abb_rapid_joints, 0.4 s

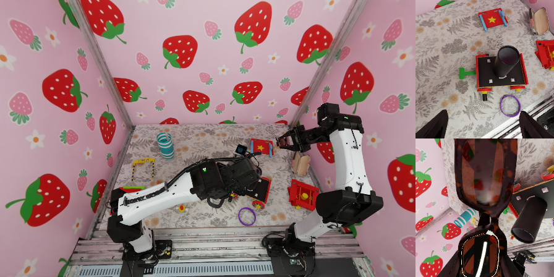R joints -11 93 111 -88 -36 59, 332 -275 317, 39 53 -75, -77 -25 -58, 41. L joints -76 94 109 -70 -29 -37, 177 -45 317, 60 -35 -72, -49 -87 1, 76. Camera -132 66 863, 67 -2 -74, -2 -100 1
T_ROB_R: MoveAbsJ [-11.3,93.2,111.1,-88.4,-36.3,58.7], vmax, fine, tool0;
T_ROB_R: g_MoveTo 41.1;
T_ROB_L: MoveAbsJ [-75.9,94.3,109.1,-70.3,-29.4,-37.1], vmax, fine, tool0;
T_ROB_L: g_MoveTo 75.8;

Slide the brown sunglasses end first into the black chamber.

T_ROB_R: MoveAbsJ [-9.9,90.8,104.8,-90.9,-52.7,71.9], vmax, fine, tool0;
T_ROB_R: g_MoveTo 36.1;
T_ROB_L: g_MoveTo 76.4;
